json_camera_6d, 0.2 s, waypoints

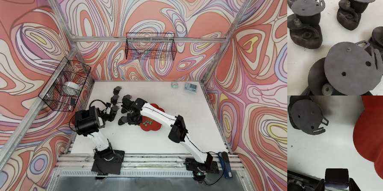R -78 203 839, -21 64 74, 97 8 21, 30. L -261 141 1001, 34 -27 90, 92 29 -26, 56. Camera 895, 0 -61 -79
{"right": {"position": [-0.078, 0.203, 0.839], "rotation": [-0.075, -0.762, 0.643, 0.974, 0.082, 0.211], "gripper": 0.030}, "left": {"position": [-0.261, 0.141, 1.001], "rotation": [0.185, -0.918, -0.351, 0.921, 0.286, -0.263], "gripper": 0.056}}

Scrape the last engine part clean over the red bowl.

{"right": {"position": [-0.102, 0.238, 0.877], "rotation": [-0.331, -0.832, 0.445, 0.939, -0.242, 0.246], "gripper": 0.000}, "left": {"position": [-0.270, 0.139, 1.007], "rotation": [0.172, -0.912, -0.373, 0.932, 0.273, -0.239], "gripper": 0.015}}
